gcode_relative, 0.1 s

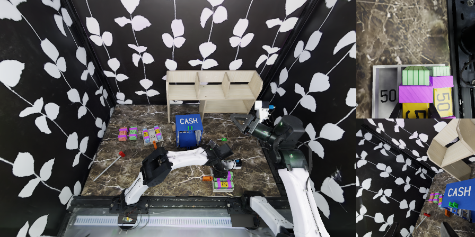R 255 -176 422, 64 77 -6, 40 -40 -83, 49. L 139 -198 80, -16 -52 -84, -99 2 17, 26. Camera -134 55 883, 64 0 -77, 1 -100 1

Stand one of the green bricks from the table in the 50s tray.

T1 G91 G1 X0.0 Y0.0 Z0.0 A0.0 B0.0 C0.0 S49.4
T2 G91 G1 X1.4 Y0.6 Z-1.3 A0.0 B-0.1 C0.2 S9.2
